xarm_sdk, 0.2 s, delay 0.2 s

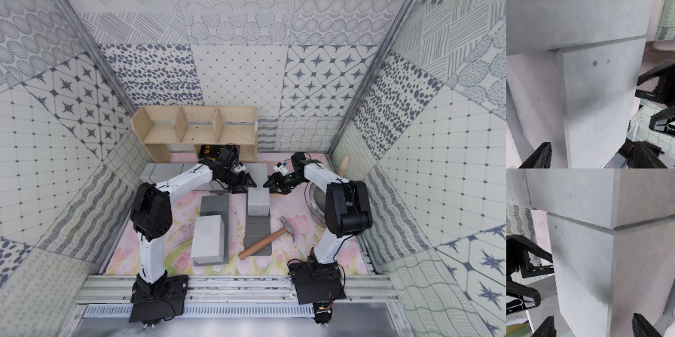R 335 -161 136, 8 79 -60, -5 -60 -80, 55. L 342 -68 139, -10 -72 -69, -6 -69 72, 60. Camera -75 -44 804, 63 -6 -78, -10 -100 0
right.set_servo_cartesian([335.3, -160.8, 136.2, -127.1, -0.4, -5.3])
right.set_gripper_position(532)
left.set_servo_cartesian([341.8, -68.5, 138.9, 133.8, 1.1, -6.6])
left.set_gripper_position(572)

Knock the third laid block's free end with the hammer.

right.set_servo_cartesian([321.3, -191.5, 156.2, -128.4, 2.2, -5.7])
right.set_gripper_position(540)
left.set_servo_cartesian([347.7, -38.4, 170.5, 135.3, 0.3, -5.4])
left.set_gripper_position(569)
